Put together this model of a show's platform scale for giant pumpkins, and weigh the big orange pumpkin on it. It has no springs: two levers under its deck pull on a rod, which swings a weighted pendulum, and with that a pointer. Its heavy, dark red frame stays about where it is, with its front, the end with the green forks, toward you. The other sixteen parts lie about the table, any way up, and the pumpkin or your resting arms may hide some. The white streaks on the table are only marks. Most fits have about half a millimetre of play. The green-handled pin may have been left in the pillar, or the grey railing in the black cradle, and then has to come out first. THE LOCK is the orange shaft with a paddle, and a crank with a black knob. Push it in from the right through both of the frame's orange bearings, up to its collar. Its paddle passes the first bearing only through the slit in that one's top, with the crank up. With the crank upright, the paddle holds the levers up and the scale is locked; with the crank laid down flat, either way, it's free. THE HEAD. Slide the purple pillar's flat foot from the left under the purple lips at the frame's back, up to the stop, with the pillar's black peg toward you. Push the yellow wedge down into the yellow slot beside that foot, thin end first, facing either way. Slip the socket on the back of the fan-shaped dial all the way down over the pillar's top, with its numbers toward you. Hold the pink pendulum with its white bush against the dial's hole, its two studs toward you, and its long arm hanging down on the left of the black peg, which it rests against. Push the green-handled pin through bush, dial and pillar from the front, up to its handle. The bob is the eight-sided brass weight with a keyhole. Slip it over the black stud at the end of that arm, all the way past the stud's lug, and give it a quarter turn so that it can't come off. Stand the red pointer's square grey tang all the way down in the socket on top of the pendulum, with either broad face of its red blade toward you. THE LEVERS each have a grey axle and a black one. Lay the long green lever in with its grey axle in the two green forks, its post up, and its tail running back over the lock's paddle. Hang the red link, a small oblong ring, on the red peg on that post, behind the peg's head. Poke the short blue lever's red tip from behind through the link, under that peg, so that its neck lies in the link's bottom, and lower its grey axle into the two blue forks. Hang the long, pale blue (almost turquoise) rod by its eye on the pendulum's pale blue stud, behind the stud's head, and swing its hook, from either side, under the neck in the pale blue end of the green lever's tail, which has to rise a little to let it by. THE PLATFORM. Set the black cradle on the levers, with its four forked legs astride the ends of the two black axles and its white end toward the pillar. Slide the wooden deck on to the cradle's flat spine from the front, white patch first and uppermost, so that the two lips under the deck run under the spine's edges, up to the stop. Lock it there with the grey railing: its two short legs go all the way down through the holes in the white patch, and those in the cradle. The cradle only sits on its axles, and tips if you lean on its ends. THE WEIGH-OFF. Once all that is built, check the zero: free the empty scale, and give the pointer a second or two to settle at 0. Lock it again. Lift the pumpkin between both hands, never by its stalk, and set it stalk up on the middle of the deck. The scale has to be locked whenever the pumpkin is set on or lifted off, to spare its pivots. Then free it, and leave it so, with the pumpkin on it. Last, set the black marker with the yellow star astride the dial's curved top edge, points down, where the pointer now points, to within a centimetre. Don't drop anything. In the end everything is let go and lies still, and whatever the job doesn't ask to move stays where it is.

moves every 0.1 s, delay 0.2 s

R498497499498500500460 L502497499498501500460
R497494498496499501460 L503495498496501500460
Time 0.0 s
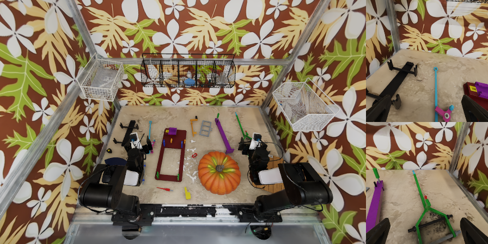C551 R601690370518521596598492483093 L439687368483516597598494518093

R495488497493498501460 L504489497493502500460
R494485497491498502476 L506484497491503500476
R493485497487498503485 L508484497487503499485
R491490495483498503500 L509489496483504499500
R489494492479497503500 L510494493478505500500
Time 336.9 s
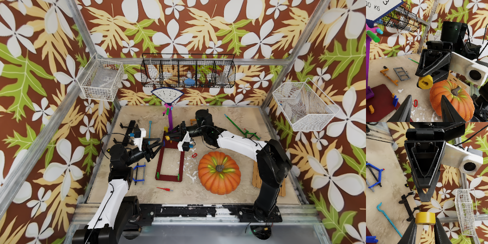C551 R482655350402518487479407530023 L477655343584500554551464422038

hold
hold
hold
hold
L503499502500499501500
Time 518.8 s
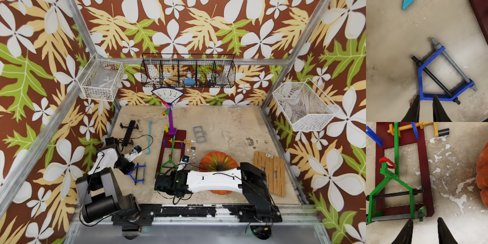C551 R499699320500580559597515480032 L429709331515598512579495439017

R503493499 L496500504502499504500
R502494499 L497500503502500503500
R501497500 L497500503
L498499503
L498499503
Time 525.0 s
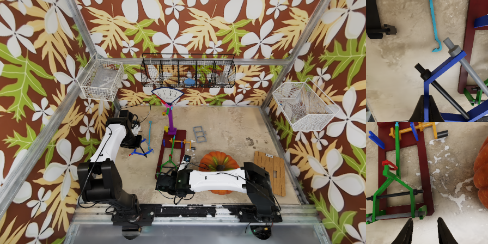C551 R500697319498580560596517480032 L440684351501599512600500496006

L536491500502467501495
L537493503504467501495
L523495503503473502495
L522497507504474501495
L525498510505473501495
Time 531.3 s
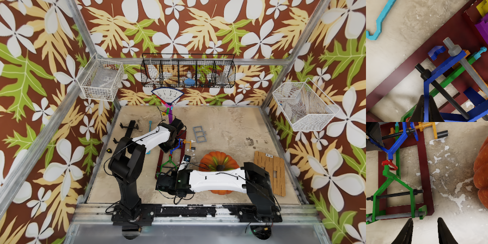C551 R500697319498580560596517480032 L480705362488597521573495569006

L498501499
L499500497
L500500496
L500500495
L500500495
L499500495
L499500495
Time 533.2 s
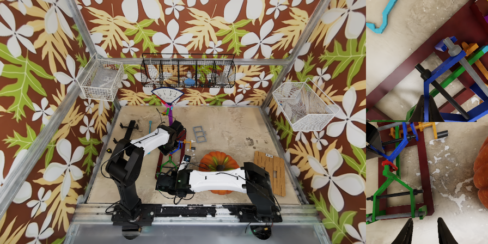C551 R500697319498580560596517480032 L480706358488597520573495569006

L499506503499499500495
L499507503
L499507503
L499507502
L500507502
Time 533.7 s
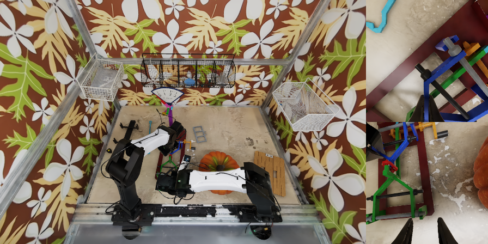C551 R500697319498580560596517480032 L480706357488597520573495569006

L500507502
L500507502
L500507502
L500507502
L500506502
L500504501
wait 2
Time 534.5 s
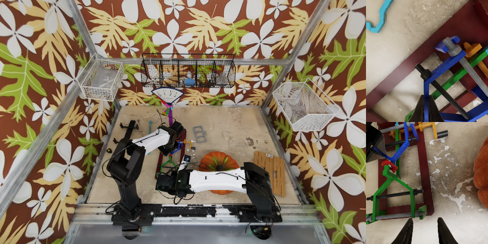C551 R500697319498580560596517480032 L480708358488597519572495569006

hold
hold
hold
hold
hold
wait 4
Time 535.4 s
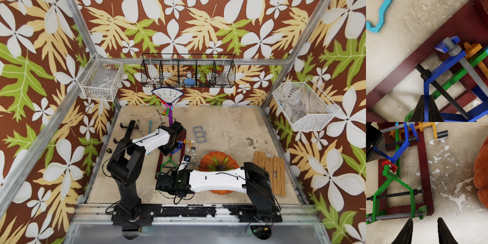C551 R500697319498580560596517480032 L480708358488597519572495569006

hold
hold
hold
hold
L499501500499500500514
L499501500499500500513
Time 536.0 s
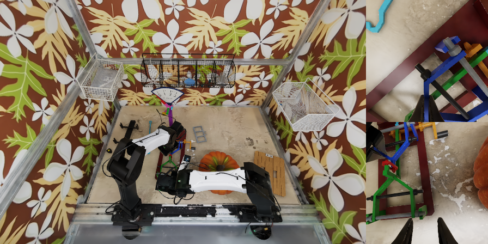C551 R500697319498580560596517480032 L480708358488597519572495569006

L500500500499500500511
L501494501
L501492502
L501492502
L501492502
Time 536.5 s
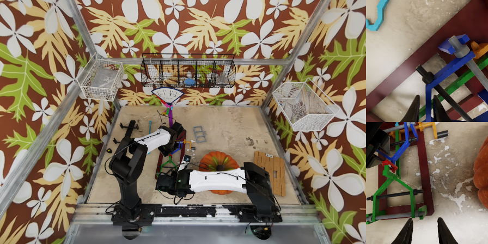C551 R500697319498580560596517480032 L479710358487598516572498569018

L501492502
L501492502
L501493502
L500496501
hold
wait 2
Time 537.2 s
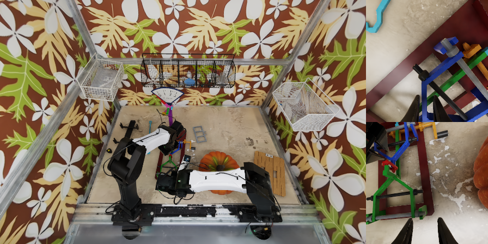C551 R500697319498580560596517480032 L480708359489598519572495569018

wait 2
R500500501500500500491 L501493497
R501500502500500500491 L503486495500501500500
R502499504499496498494 L505476493
R503498505499492497500 L505469493
R504496507499486494500 L504462491502502500500
R506494510498483493500 L502459490504503500500
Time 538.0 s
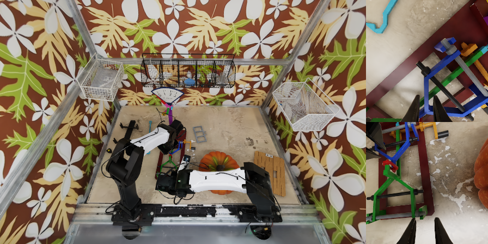C551 R500697320498580560597516482024 L480702358489598519573494569018

R504490510498484496500 L500466490503503500500
R502488509497484497500 L497465492507504500500
R501490508497483497500 L495464494509505500500
R502492508496482496500 L494459495512507500500
R503494510496481495500 L489457500515507500500
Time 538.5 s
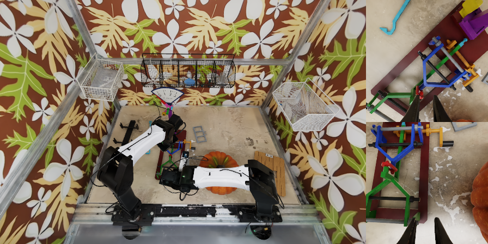C551 R503697325496580559600506499024 L480686355493596527574487565018

R503493511496480495500 L485459505517506500500
R501493510496481496500 L485466508516505500500
R503494513496478495500 L480472515517504499500
R504494516496476495500 L477477521519503499500
R506495520496474494500 L479485524517503499500
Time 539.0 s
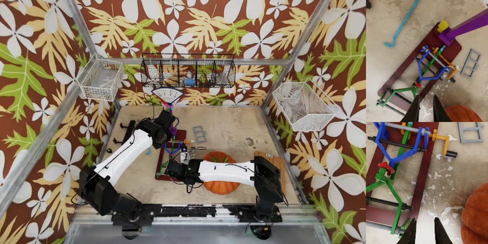C551 R506697330494583556598496518024 L475669355501589546578471556018

R505495521496472494500 L485489525515505500500
R503496521497471494500 L489494527511510503500
R503497521497470494500 L489499527508514507500
R502498521497470494500 L484504531506518511500
R502498522497470494500 L481510535505521514500
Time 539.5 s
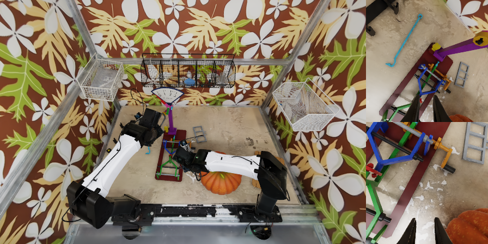C551 R512698341491586550589484543024 L465664361501581558580464548018

R501498520497471495500 L479518539503522516500
R500499519497472496500 L481525541501522516500
R496499514497476498500 L488523535501520513500
R495500513497477498500 L489524535500519513500
R494502513497477498500 L487523536500518513500
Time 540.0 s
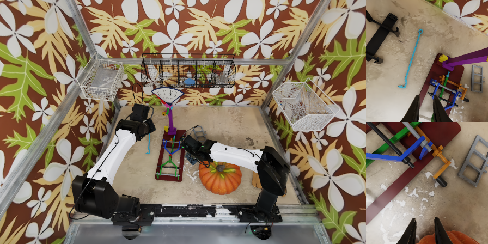C551 R517699350489589544573477564024 L454668371499581558592477532018

R493502514497478498500 L486523537499516512500
R493502516498479498500 L486524539498515511500
R493502516498478498500 L487522540498516511500
R493501513498480499500 L488521538498515510500
R494502513497480498500 L488526536495515510500
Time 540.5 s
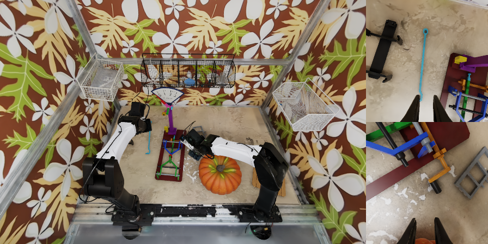C551 R520702357488591539554473580024 L446679381497586551599495515018

R494502512497479498500 L488530535493514510500
R493502509497482499500 L491527530493512508500
R495504507496481498500 L492533525488512508500
R495504507496480498500 L493537522484513508500
R495505508496480497500 L495537521483511506500
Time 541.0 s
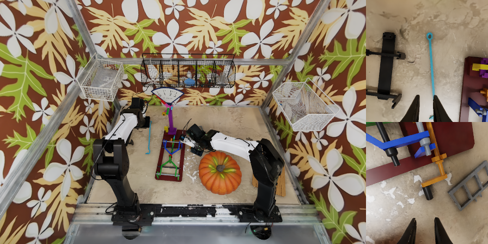C551 R522704363488593535536471589024 L441688392494590542600506500018

R496505507496480497500 L496539513481509504500
R495506504496481498500 L501537505481501501500
R494505503496482498500 L506535503481494499500
R492510503496487500500 L509533499481488497500
R491513504497491502500 L510531496481486496500
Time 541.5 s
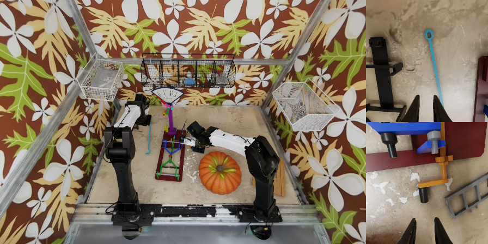C551 R523707366490594531517471594024 L440697400494596527599509490018

R491513503497494504500 L511528492483487496500
R490507502498495505500 L513525489484488496500
R490502501498496506500 L514524488485489496500
R491501500498497506500 L513522490487491497500
R491501499498497505500 L511523491490493497500
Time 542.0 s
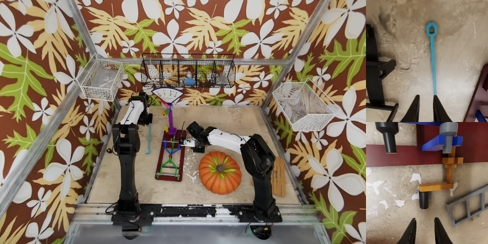C551 R523711368491595529509471595024 L441702401494599509600506503018

R492501498497498505500 L510524491492496498500
R492502498497498505500 L509525493494497498500
R493502498498498504500 L509527495494498499500
R495501499498499503500 L508526495495498499500
R497500499 L508524497495499499500
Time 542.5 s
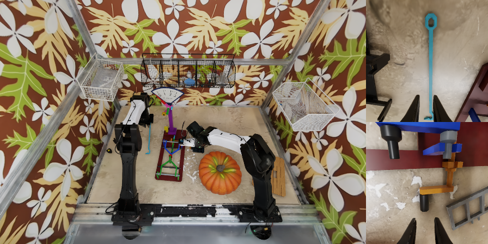C551 R521711368487595528508473596024 L442704399495600504600504508018

L507523498496499499500
L507521499496499499500
L507521499496499499500
L507521499496499499500
L506518499497499499500
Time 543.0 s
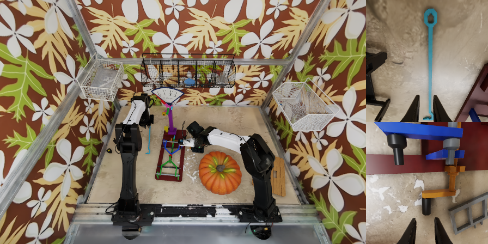C551 R521711367485595526508475596024 L443705399496600502600504508018

L504510500
L502502501
hold
hold
hold
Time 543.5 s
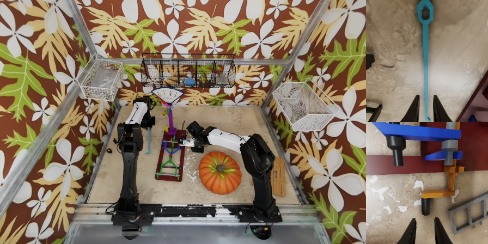C551 R520711367485595527508474596024 L444710399496600500600504509018

hold
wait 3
R500506503
R499511504
R498514505500500499500
R498510505
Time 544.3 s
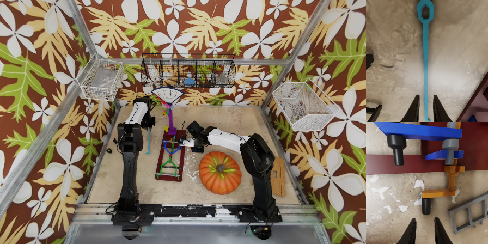C551 R521712367486596526508475597024 L444710398496600499600504509018

R497507506
R496504506
R496504507
R496506506
R497507506
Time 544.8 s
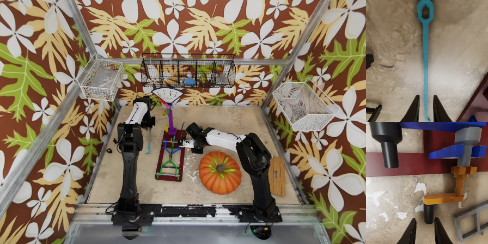C551 R520716368487596524508476597024 L444710398496600499600504509018

R497507506
R497504506
R498502504
R498501504
R498500504
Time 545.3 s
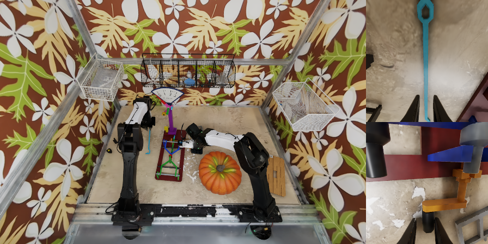C551 R520719369487596525508476597024 L444710398496600499600504509018

R498500503
R498500503
R499500503
hold
hold
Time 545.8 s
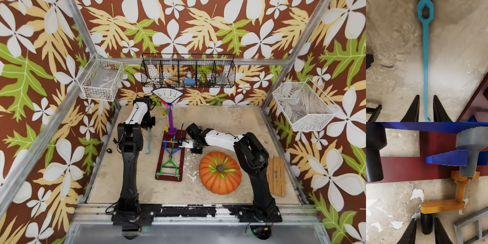C551 R519719369486596526508475597024 L444710398496600499600504509018

hold
hold
hold
R500501499500500500495
R500501499500500500495
R500500499500500500495
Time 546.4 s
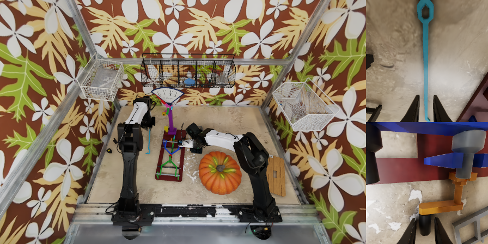C551 R519719370486596526508475596022 L444710398496600499600504509018

R501501499500500499495
R501501498500500499495
R501501498500500499495
R501501499500500499495
R501501499500500499495
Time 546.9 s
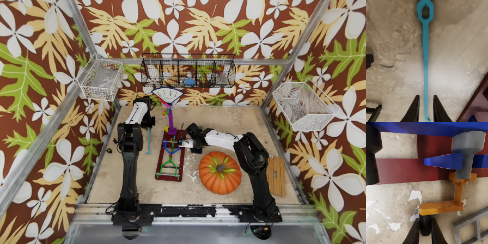C551 R519719370486595526508475596015 L444710398496600499600504509018

R501501499500500500495
R501500499500500500509
hold
hold
hold
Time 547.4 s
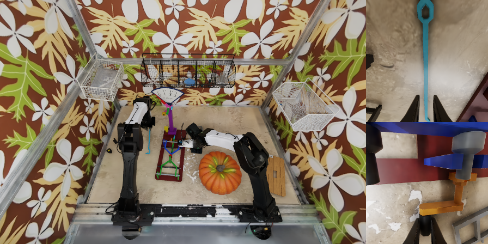C551 R519719370486595526508475596014 L444710398496600499600504509018

R500495500498500500500
R499489500497500500500
R499482502495500500500
R499477505494500501500
R500478508493500501500
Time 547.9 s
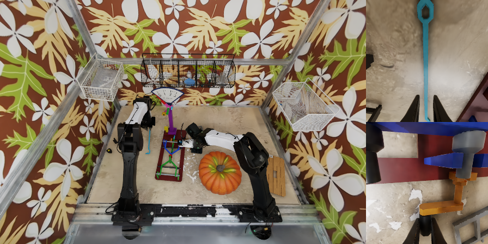C551 R519717370487596525508476597015 L444710398496600499600504509018

R500480512493500501500
R501483514493500501500
R501486515493500502500
R501489515494500502500
R501493513495500502500
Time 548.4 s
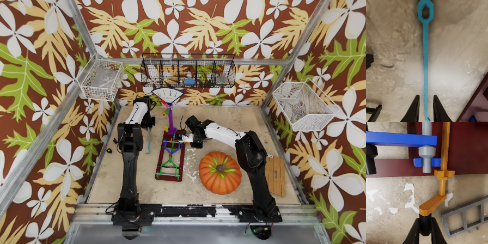C551 R520710374487598518508483598015 L444710398496600499600504509018

R500497509494500502500
R500499503494499502500
R499500502494500502500
R500500502494500502500
R499499504494500502500
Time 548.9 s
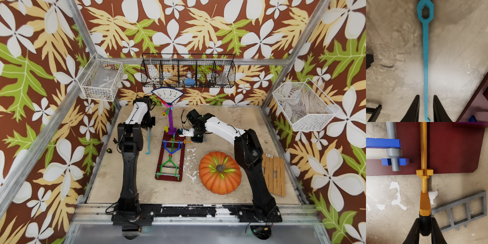C551 R520707379487598516508485598015 L444710398496600499600504509018

R499500502494499502500
R499500498495499502500
R498499495495499502500
R498499495496499502500
R498499495496500502500
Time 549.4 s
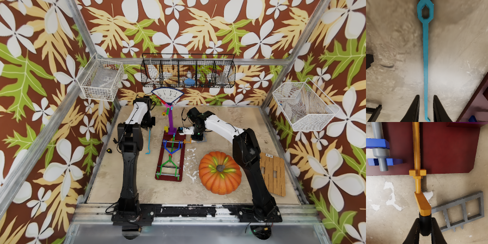C551 R520708381486598515509486599015 L444710398496600499600504509018

R498499495496500502500
R498499496496500501500
R499500498
hold
hold
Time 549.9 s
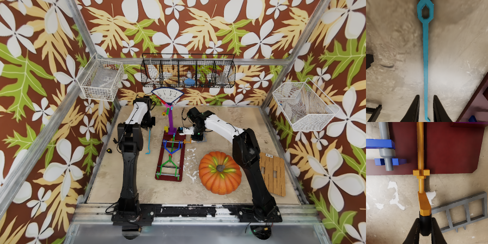C551 R520707380486598511508490599015 L444710398496600499600504509018

hold
hold
R499500500501500501521
R499500500501500501521
R500500500501500500512
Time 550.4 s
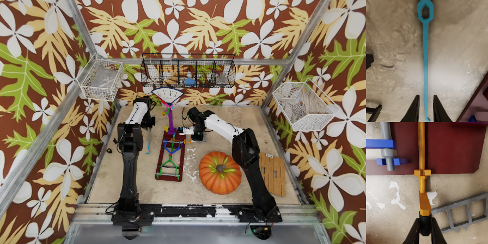C551 R520707380485598510508491599023 L444710398496600499600504509018

hold
hold
hold
hold
R500497502
